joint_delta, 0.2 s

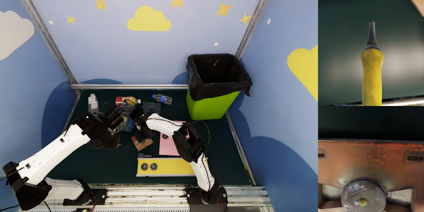R joints 47 123 97 -55 -2 14, 306 26 53, 9 14 -99, 55 -83 -7, 61. L joints -40 77 79 -85 -5 -31, 187 165 205, 14 0 -99, -16 -99 -2, 14. Camera -121 -53 879, 64 -2 -77, -1 -100 1

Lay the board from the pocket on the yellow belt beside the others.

R527472459560569533501 L504488507490511514486
